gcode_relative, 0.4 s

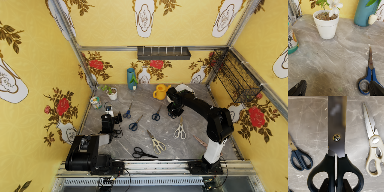R 330 -135 113, 8 3 -100, -68 -73 -8, 16. L 352 310 97, 92 5 -39, 7 -100 5, 87. Camera -126 69 888, 63 1 -77, 0 -100 -1

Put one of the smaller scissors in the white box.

T1 G91 G1 X42.3 Y-18.2 Z2.8 A0.8 B-2.2 C-4.0 S0.0
